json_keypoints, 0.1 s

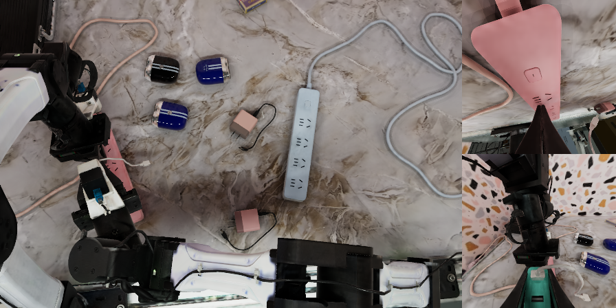R 234 227 140, 92 36 -17, 33 -93 -17, 26. L 278 242 42, -31 -19 -93, 10 -98 17, 0. Camera 73 13 813, 24 -3 -97, -9 -100 1
{"right": {"points": [124.2, 184.6, 160.9, 227.0, 248.5, 144.4, 242.0, 206.1, 136.5]}, "left": {"points": [315.0, 265.1, 153.3, 279.0, 232.4, 43.2, 277.0, 252.0, 39.8]}}

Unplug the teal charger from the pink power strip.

{"right": {"points": [122.6, 185.1, 150.9, 228.1, 237.7, 126.5, 235.0, 219.1, 124.1]}, "left": {"points": [320.3, 265.4, 127.8, 287.8, 238.8, 14.9, 286.2, 258.6, 12.5]}}
